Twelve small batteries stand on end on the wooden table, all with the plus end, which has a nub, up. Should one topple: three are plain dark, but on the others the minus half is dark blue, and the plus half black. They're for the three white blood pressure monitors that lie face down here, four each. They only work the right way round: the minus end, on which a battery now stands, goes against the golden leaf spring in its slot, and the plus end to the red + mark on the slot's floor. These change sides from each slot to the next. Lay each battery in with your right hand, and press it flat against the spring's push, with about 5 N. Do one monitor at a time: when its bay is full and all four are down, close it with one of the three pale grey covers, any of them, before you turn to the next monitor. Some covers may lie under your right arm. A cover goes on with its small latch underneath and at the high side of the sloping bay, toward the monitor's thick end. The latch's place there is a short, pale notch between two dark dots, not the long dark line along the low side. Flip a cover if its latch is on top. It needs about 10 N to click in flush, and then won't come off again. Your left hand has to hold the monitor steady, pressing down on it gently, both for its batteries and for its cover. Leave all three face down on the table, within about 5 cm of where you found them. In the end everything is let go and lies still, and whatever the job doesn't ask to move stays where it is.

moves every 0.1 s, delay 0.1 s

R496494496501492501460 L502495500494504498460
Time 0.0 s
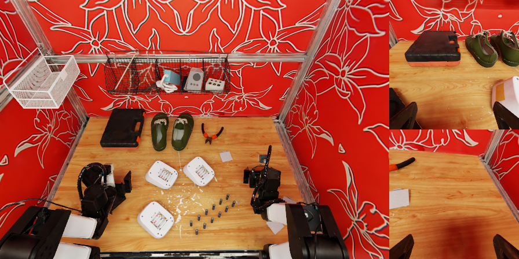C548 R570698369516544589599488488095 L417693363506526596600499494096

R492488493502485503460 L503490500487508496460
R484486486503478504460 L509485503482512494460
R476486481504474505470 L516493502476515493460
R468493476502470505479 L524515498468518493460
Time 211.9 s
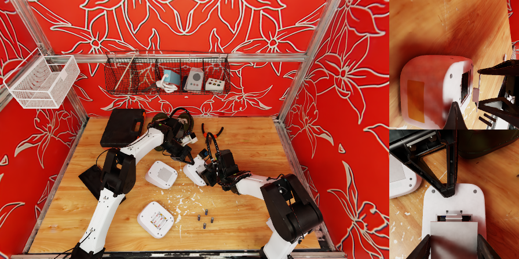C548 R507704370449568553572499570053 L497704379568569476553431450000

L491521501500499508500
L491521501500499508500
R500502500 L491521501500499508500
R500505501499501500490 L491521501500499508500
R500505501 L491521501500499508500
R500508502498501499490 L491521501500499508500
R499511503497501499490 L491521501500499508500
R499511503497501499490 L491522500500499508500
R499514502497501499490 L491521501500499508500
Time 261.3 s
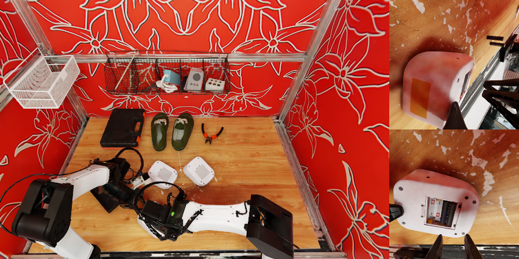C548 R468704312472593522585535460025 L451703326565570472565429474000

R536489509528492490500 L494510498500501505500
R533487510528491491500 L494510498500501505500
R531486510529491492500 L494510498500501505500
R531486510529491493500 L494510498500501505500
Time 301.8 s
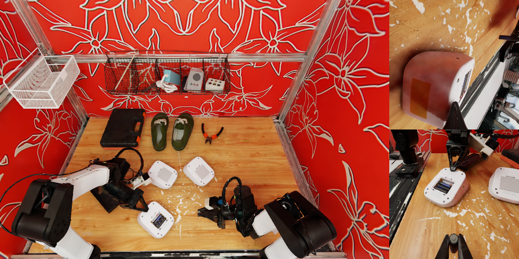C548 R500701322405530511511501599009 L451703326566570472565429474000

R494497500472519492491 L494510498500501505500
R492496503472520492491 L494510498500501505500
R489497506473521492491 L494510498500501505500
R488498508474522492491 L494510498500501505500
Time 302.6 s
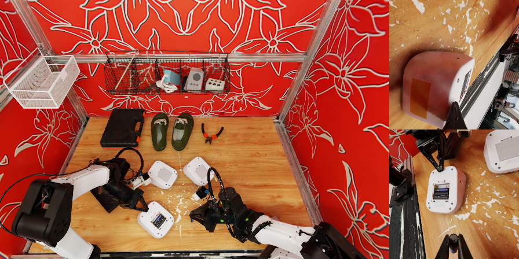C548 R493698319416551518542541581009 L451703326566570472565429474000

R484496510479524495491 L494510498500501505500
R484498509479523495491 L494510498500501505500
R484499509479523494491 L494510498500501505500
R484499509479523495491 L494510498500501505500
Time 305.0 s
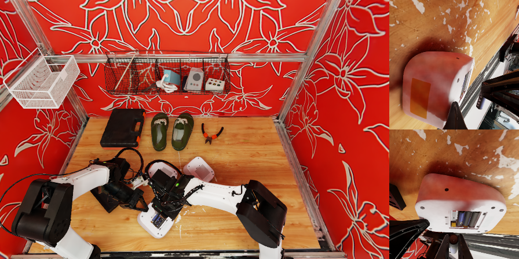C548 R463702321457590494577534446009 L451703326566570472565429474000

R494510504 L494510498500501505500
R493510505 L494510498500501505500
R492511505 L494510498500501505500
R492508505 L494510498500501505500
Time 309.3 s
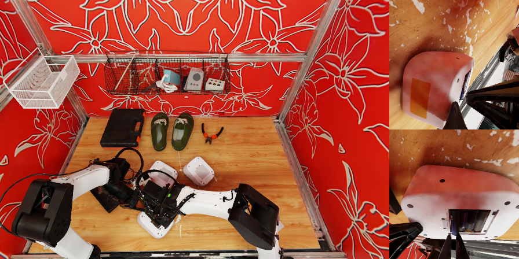C548 R458706317459591500575534443004 L451703326566570472565429474000

R500503499 L494510498500501505500
R500503499 L494510498500501505500
R501504499 L494510498500501505500
R500503499 L494510498500501505500
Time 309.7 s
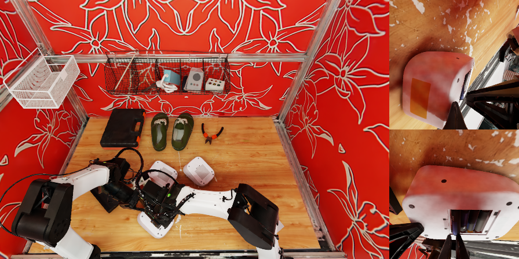C548 R458706317459591501575534443004 L451703326566570472565429474000

R500502498 L494510498500501505500
L494510498500502505500
L494510498500501505500
L494510498500501505500
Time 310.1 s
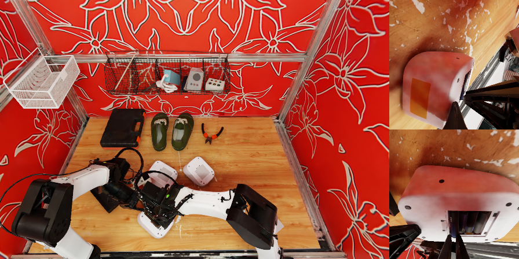C548 R458707317460592501576533444004 L451703326566570472565429474000

L494510498500501505500
R499502500 L494510498500501505500
R499505499 L494510498500501505500
R503514500499501496500 L494510498500501505500
R506520501499501494500 L494510498500501505500
R508522502500501493500 L494510498500501505500
R511526502500501493500 L494510498500501505500
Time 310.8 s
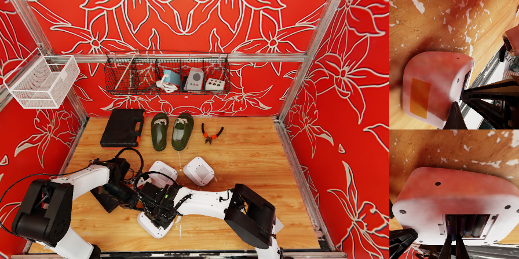C548 R458708317462593501576531443004 L451703326566570472565429474000

R513529502500501492500 L494510498500501505500
R515532502500502491500 L494510498500501505500
R517533501500502490500 L494510498500501505500
R519535501499502489500 L494510498500501505500
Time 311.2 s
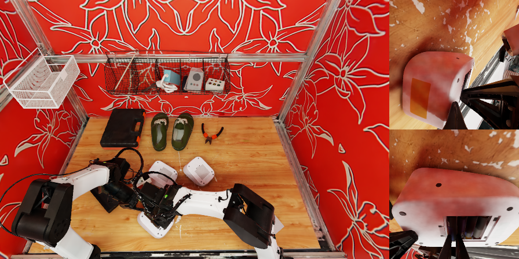C548 R458708317462593501576531443004 L451703326566570472565429474000

R522537501499502488500 L494510498500501505500
R524538500499502487500 L494510498500501505500
R525539500499502487500 L494510498500501505500
R525539500499502487500 L494510498500501505500
R524539500499502487500 L494510498500501505500
R525539500499502487500 L494510498500501505500
R525539500499502487500 L494510498500501505500
R525539500499502487500 L494510498500501505500
R525539500499502487500 L494510498500501505500
R525539500499502487500 L494510498500501505500
R525539500499502487500 L494510498500501505500
R512518500499501493500 L494510498500502505500
R500496501500500500500 L494510498500501505500
R500493501 L494510498500501505500
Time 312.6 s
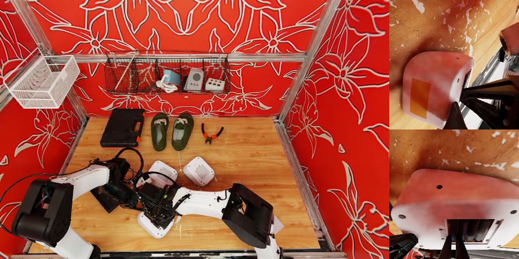C548 R457709317462593501576532443004 L451703326566570472565429474000

R501490501 L494510498500501505500
R507483501502497499540 L494510498500501505500
R514477500504493498540 L494510498500501505500
R527475500506490497540 L494510498500501505500
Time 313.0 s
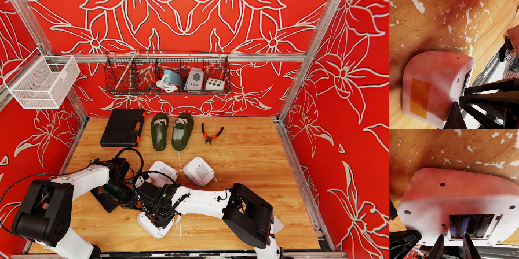C548 R458708317464593501577530443033 L451703326566570472565429474000

R536471501507488498528 L494510498500501505500
R544474502508487499519 L494510498500501505500
R551484501508487497506 L494510498500501505500
R553492502508487495500 L494510498500501505500
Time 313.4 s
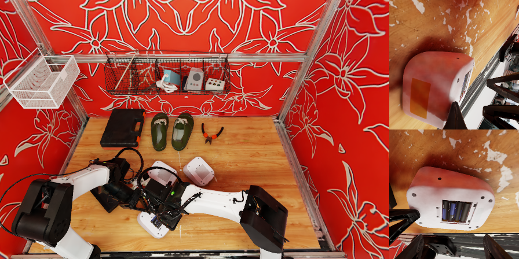C548 R466700316465594503582532453071 L451703326566570472565429474000

R552495501508486495500 L494510498500501505500
R551495501508486496500 L494510498500501505500
R551495501508486496500 L494510498500501505500
R550496501508485496500 L494510498500501505500
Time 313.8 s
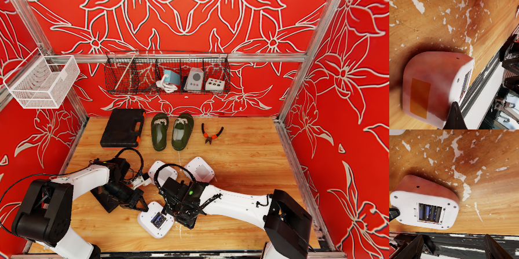C548 R481699316469595505588531465071 L451703326566570472565429474000

R549497500508485496500 L494510498500501505500
R550499500507485496500 L494510498500502505500
R550500499507485496500 L494510498500501505500
R550500499508485496500 L494510498500501505500
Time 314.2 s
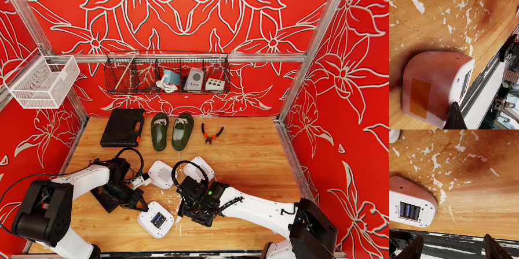C548 R495698317472596508593530477071 L451703326566570472565429474000

R549501497508484495500 L494510498500501505500
R549502497507484495500 L494510498500501505500
R549503498507484495500 L494510498500501505500
R550504497507484495500 L494510498500501505500
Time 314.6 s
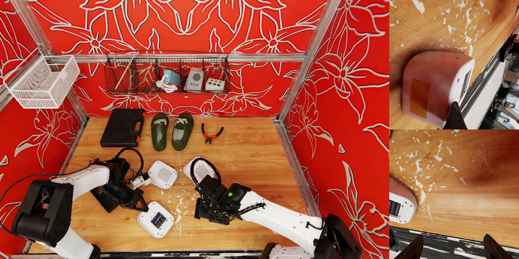C548 R510697318474596512596528490071 L451703326566570472565429474000

R549505495507483495500 L494510498500501505500
R548505494506483495500 L494510498500501505500
R547506494506483495500 L494510498500501505500
R546506493505482495500 L494510498500501505500
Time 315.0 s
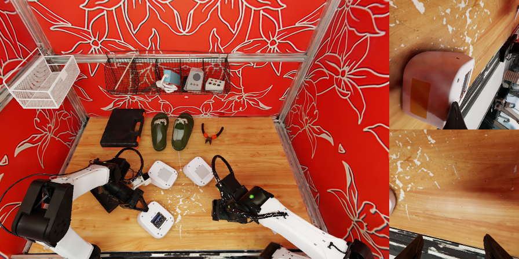C548 R525697319476596517597524501071 L451703326566570472565429474000

R544507491505481495500 L494510498500501505500
R542507490505480496500 L494510498500502505500
R541508489505479496500 L494510498500502505500
R539508489504479497500 L494510498500501505500
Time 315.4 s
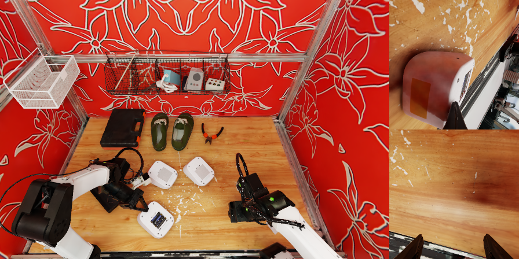C548 R541698319481596522598517512071 L451703326566570472565429474000

R537508489504478497500 L494510498500501505500
R535508490505477498500 L494510498500501505500
R533508490505476498500 L494510498500501505500
R531509491506475499500 L494510498500501505500
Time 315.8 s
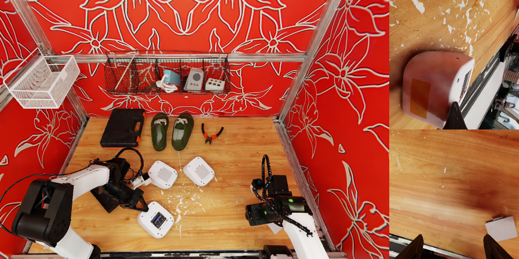C548 R555699319485596524598511519071 L451703326566570472565428474000

R529509493507474499500 L494510498500501505500
R528511494508474500500 L494510498500501505500
R524511496508475500500 L494510498500501505500
R514508499508478501500 L494510498500501505500
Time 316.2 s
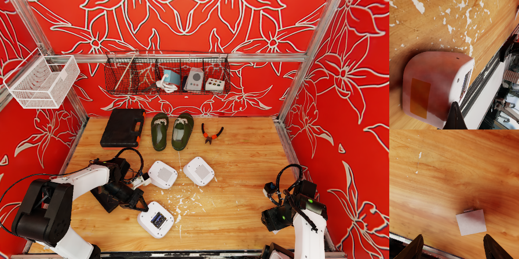C548 R571701316486596525594505533071 L451703326566570472565428474000

R509509503510480500500 L494510498500501505500
R506509505511482500500 L494510498500501505500
R506510504510486501500 L494510498500501505500
R502510503508489501500 L494510498500501505500
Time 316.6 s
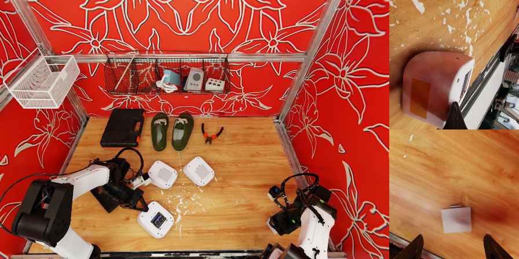C548 R578704316485595526588502547071 L451703326566570472565428474000

R497510503507491502500 L494510498500501505500
R493510503506494503500 L494510498500501505500
R491511502505496504500 L494510498500501505500
R491511501504498504500 L494510498500501505500
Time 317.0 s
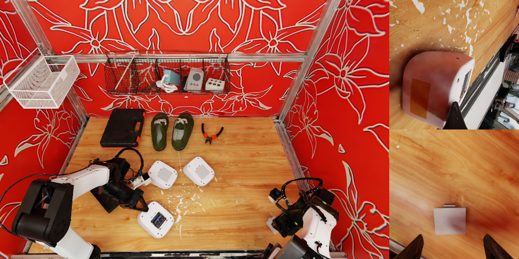C548 R580707317484595528585499553071 L451703326566570472565428474000

R491511501504498504500 L494510498500501505500
R492511501504499504500 L494510498500501505500
R492508501504499504500 L494510498500501505500
R492505501504499504500 L494510498500501505500
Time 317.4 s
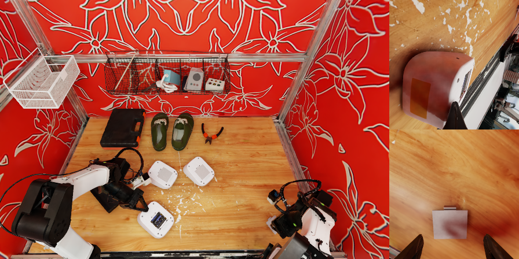C548 R579709317484595528584499554071 L451703326566570472565428474000

R492502502504499504500 L494510498500501505500
R491502501504499505500 L494510498500501505500
R490502500504499505500 L494510498500501505500
R490502500504499505500 L494510498500501505500
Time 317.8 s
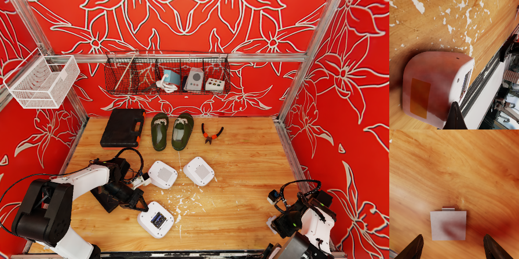C548 R580710317484595528584498554071 L451703326566570472565428474000

R491502500503499504500 L494510498500501505500
R494500501502499502500 L494510498500501505500
R497499501 L494510498500501505500
R499499501 L494510498500501505500
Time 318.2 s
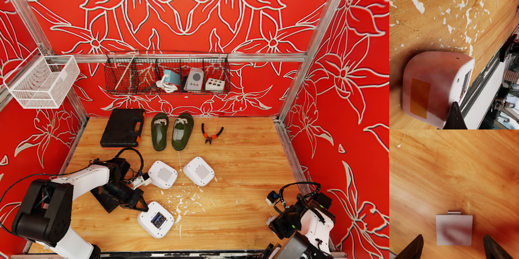C548 R578710317481593530584500554071 L451703326566570472565428474000

L494510498500501505500
L494510498500501505500
L494510498500501505500
R501506499 L494510498500501505500
R501511499 L494510498500501505500
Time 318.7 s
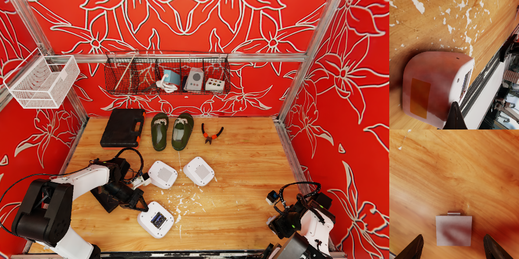C548 R577710317481593531584499554071 L451703326566570472565428474000

R502512499 L494510498500501505500
R502511500 L494510498500501505500
R503510502 L494510498500501505500
R503510502 L494510498500501505500
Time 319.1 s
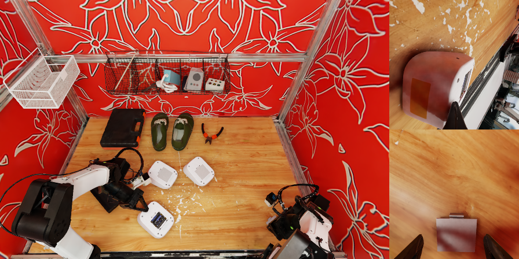C548 R577714316480593530584500554071 L451703326566570472565428474000

R503508501 L494510498500501505500
R503507501 L494510498500501505500
R503507501 L494510498500501505500
R502506501 L494510498500502505500
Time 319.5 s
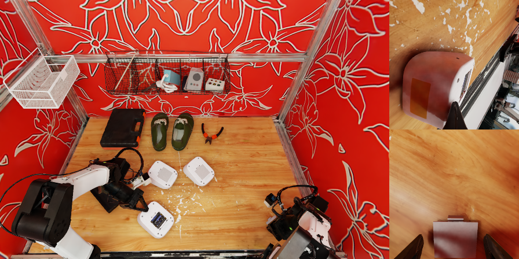C548 R577716317480593531584500555071 L451703326566570472565428474000

R502504501 L494510498500501505500
R502502501 L494510498500501505500
R502501500 L494510498500501505500
L494510498500501505500
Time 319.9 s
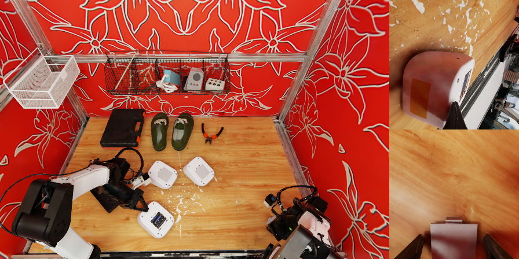C548 R577717317481593531584499555071 L451703326566570472565428474000

L494510498500501505500
L494510498500501505500
L494510498500501505500
L494510498500501505500
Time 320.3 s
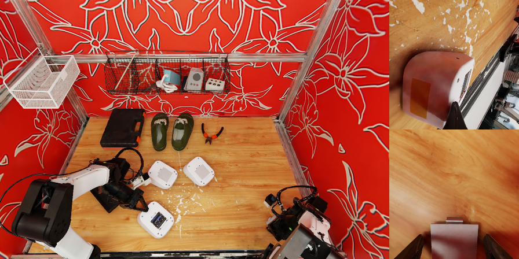C548 R577717317480593531584500554071 L451703326566570472565428474000

L494510498500501505500
R501500500500500500460 L494510498500501505500
R501500500500500500460 L494510498500501505500
R501500500500500500460 L494510498500501505500
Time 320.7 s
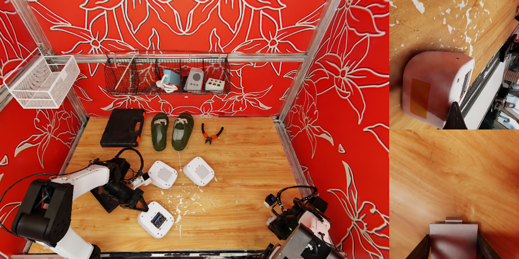C548 R577717317480593531584500554053 L451703326566570472565428474000

R500500501500500500460 L494510498500501505500
R500499501500500500460 L494510498500501505500
R500499501500500500460 L494510498500501505500
R501489500 L494510498500501505500
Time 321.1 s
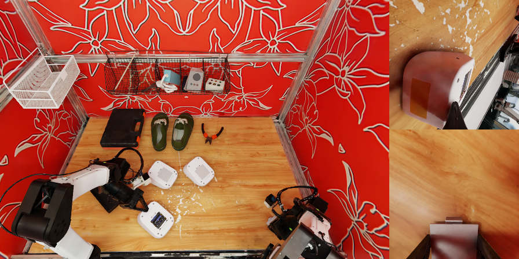C548 R578717317480593530584500554053 L451703326566570472565428474000

R501479500 L494510498500501505500
R495473505501499500490 L494510498500501505500
R488472509502498501490 L494510498500501505500
R473478508502497504490 L494510498500501505500
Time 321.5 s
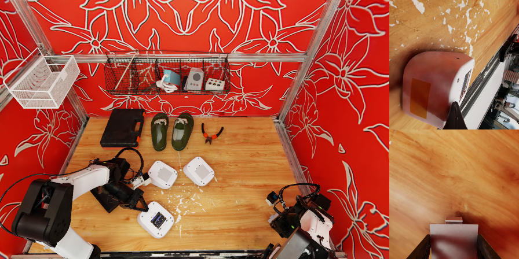C548 R578712318482593532583497555053 L451703326566570472565428474000

R462482507501498506490 L494510498500501505500
R456485507501499507490 L494510498500501505500
R454487506501501507490 L494510498500501505500
R454491503501502508490 L494510498500501505500
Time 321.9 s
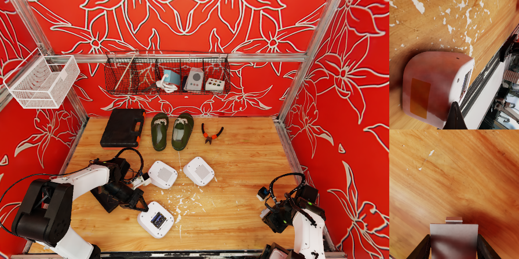C548 R568706322478592534578496562053 L451703326566570472565428474000

R455494501500503508490 L494510498500501505500
R456496500500504508490 L494510498500501505500
R457496501500504507490 L494510498500501505500
R460496503501505505490 L494510498500501505500
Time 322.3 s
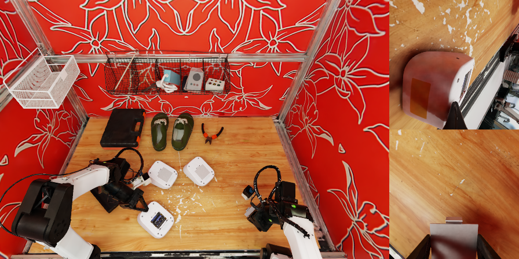C548 R552704322469589533574500567053 L451703326566570472565428474000

R462496505502506504490 L494510498500501505500
R463497507502507503490 L494510498500501505500
R464496508503507503490 L494510498500502505500
R464495510505507504490 L494510498500501505500
